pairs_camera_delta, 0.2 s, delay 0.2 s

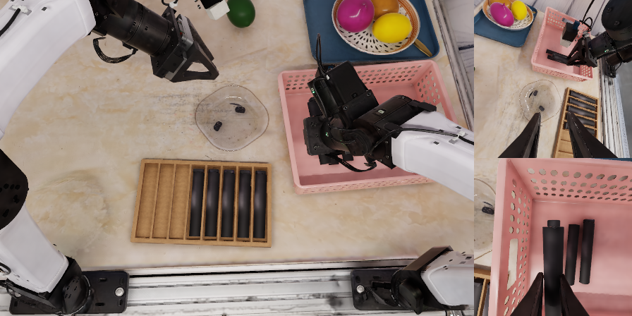R 163 -48 697, -8 -6 100, 99 -15 7, 20. L -48 -154 589, 72 26 64, 25 76 -60, 33. Camera 710, 1 -36 -93

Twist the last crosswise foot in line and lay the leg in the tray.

R: position x=-23 y=-16 z=-33 rotation rx=+7.8 ry=-18.9 rz=-22.8 grip=-20 | L: position x=+19 y=+21 z=-22 rotation rx=+9.7 ry=+2.9 rz=+7.1
